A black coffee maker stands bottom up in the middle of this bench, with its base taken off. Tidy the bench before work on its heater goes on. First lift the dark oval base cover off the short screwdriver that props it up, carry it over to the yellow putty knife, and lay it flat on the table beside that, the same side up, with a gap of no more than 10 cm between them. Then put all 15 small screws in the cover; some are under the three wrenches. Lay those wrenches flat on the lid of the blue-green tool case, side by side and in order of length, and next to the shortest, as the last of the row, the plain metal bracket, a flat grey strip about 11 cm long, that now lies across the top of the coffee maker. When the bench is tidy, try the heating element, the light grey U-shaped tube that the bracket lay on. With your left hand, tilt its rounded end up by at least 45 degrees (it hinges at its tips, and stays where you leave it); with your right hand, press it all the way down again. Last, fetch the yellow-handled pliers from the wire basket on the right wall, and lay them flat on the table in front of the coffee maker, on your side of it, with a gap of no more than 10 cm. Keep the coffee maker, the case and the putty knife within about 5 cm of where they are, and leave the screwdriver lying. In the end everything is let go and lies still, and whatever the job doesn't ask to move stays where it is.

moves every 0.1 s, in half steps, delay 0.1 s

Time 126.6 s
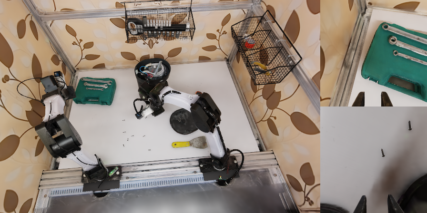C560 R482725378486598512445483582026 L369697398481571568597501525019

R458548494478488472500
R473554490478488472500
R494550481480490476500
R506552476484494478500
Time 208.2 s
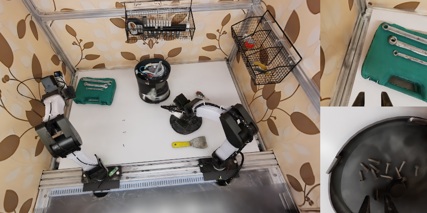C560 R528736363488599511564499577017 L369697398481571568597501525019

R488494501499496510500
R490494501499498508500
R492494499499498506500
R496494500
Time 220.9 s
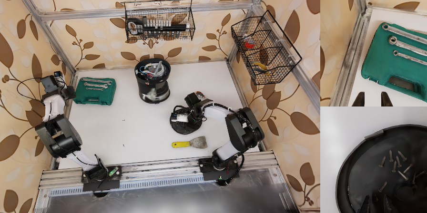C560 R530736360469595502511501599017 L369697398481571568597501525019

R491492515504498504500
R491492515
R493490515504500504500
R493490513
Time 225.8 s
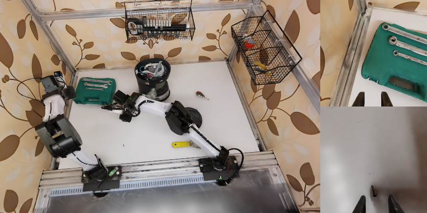C560 R440735373460591506519502598027 L369697398481571568597501525019

R496528498504504498500
R496524498504504498500
R498524498504504496500
R498518496502504496500
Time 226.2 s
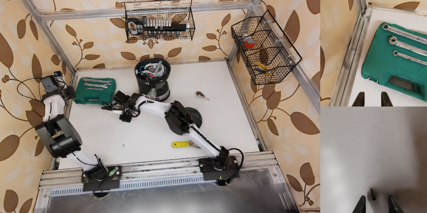C560 R440736374459591506519502598027 L369697398481571568597501525019

R498518498502504496500
R498518496502504496500
R498516498
R498512498
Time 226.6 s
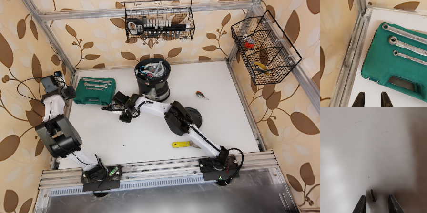C560 R440737373460591507520501598027 L369697398481571568597501525019

R500508500
R502504502
hold
hold
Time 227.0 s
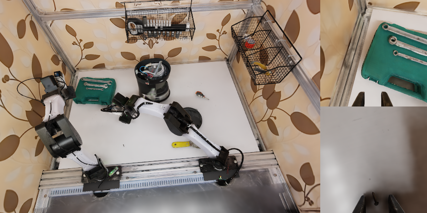C560 R440739373461592508521500598027 L369697398481571568597501525019

hold
hold
R502498500500500500473
R500498500500500500473
R500500500500500500490
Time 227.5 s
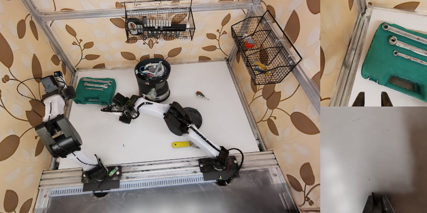C560 R439739373461592508521500598005 L369697398481571568597501525019

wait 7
R502470500
R502440500
R518418498500504500496
R530404497500506500496
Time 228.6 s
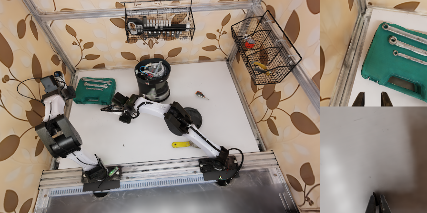C560 R439735373461592508521500598005 L369697398481571568597501525019

R563424490496510498496
R583428487498510498496
R591434488500512502496
R582436501503512508496
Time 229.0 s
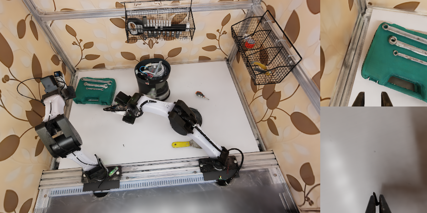C560 R450733369468595505524503597005 L369697398481571568597501525019

R576444507505512510496
R572450506507512511496
R572452502507512511496
R572452502507512511496
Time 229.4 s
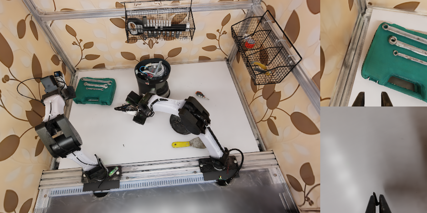C560 R467731366470595505531504595005 L369697398481571568597501525019

R574452503507510511496
R574454505507510511496
R576458503505510508496
R576462499505510508496
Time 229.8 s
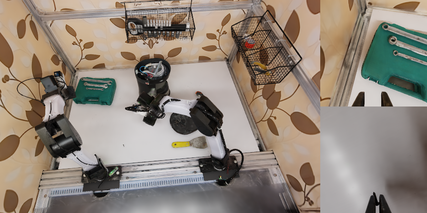C560 R479730365471595507536504593005 L369697398481571568597501525019

R579464497505510507496
R581466495505508507496
R579466497505508507496
R581470495505506507496
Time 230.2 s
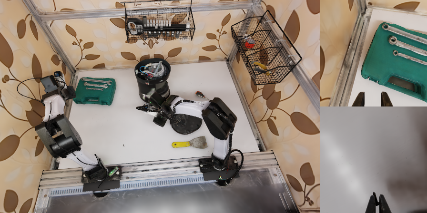C560 R494729363472596508542505591005 L369697398481571568597501525019

R581472493504506504496
R581474491504504504496
R579476489504504504496
R584478485502502502496
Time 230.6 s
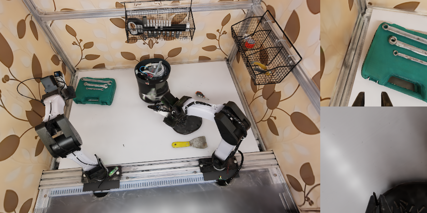C560 R509728362474596511549504587005 L369697398481571568597501525019

R555480487
R549486486500498504496
R546496484500498504496
R550500482
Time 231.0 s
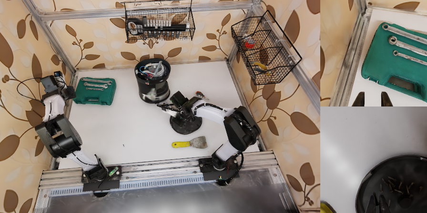C560 R518728362474596512552503586005 L369697398481571568597501525019

R531492491502498504496
R512496495504496504496
R502502496504496504496
R502510496502496504496
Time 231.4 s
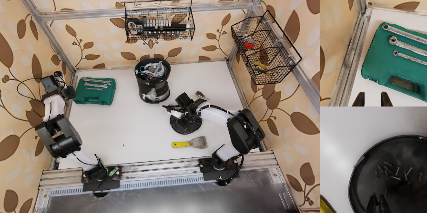C560 R524731360476596511553504585005 L369697398481571568597501525019

R500508498504498504496
R498506500503498506496
R498508500
R500510500
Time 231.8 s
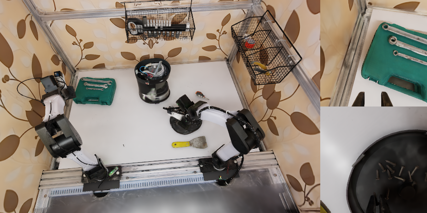C560 R525733359475596511553504585005 L369697398481571568597501525019

R500510502
R500506502500498502514
R498500500500498502514
R496496500500498504511
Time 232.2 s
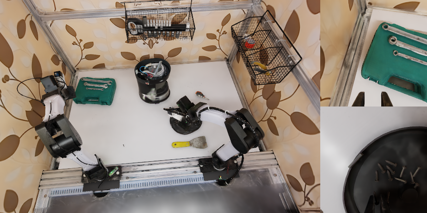C560 R525735360475596512554503584012 L369697398481571568597501525019

R496494500
R496494500
R498494500
R498494498
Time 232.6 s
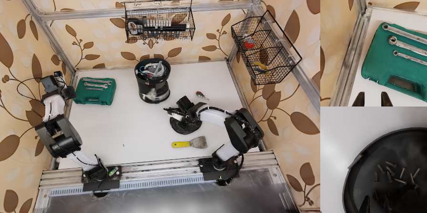C560 R525735360475596512554504584017 L369697398481571568597501525019

R498494498
R498496498
R500496500
R500496500
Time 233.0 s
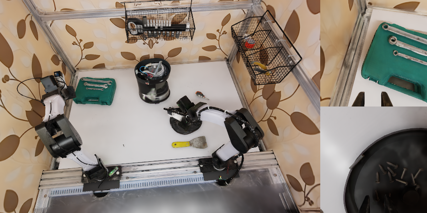C560 R524735360474596511553505585017 L369697398481571568597501525019

R500496500
R500496500
hold
hold
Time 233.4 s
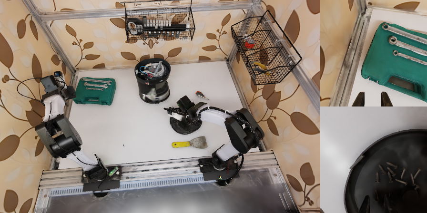C560 R524735360473596512553504585017 L369697398481571568597501525019

hold
hold
R498472498500500498509
R494446495500502498509
R471438491500506498505
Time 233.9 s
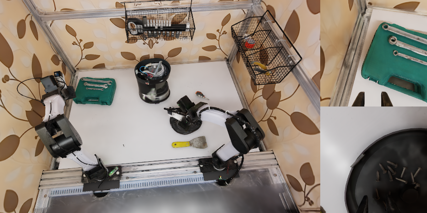C560 R525733359474596511553505585026 L369697398481571568597501525019

R445444489500510498500
R430474478498512496500
R430496476495518492500
R430510480495522490500
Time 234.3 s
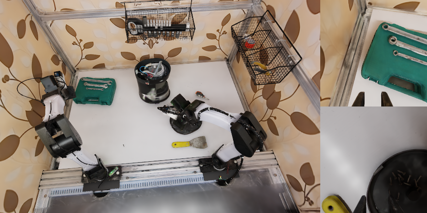C560 R515725356472595512552504586026 L369697398481571568597501525019

R427512486497524492500
R423508487499524494500
R421506489501524494500
R418506491501524494500
